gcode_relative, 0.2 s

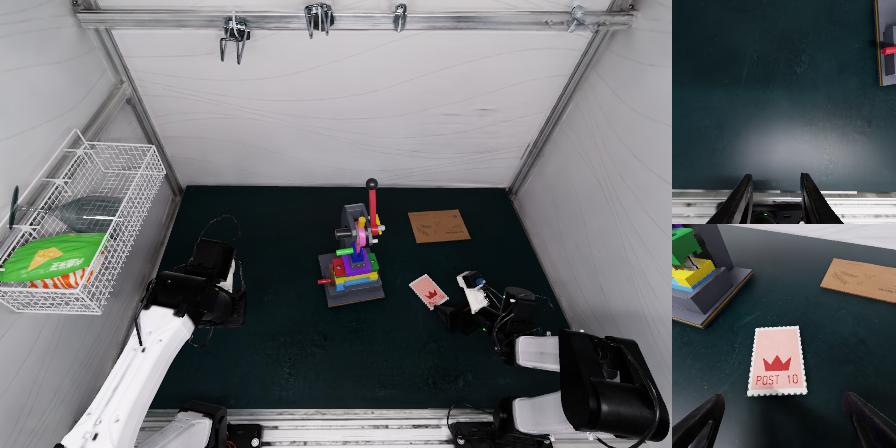R 308 -258 48, 73 47 -50, 51 -86 -5, 93. L 215 272 180, 34 0 -94, 1 -100 0, 40. Camera -121 56 877, 64 -1 -77, -1 -100 1

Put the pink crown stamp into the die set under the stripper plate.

T1 G91 G1 X-0.1 Y0.9 Z-6.6 A-0.6 B0.1 C0.2 S93.6
T2 G91 G1 X0.0 Y0.0 Z0.0 A0.0 B0.0 C0.0 S40.0
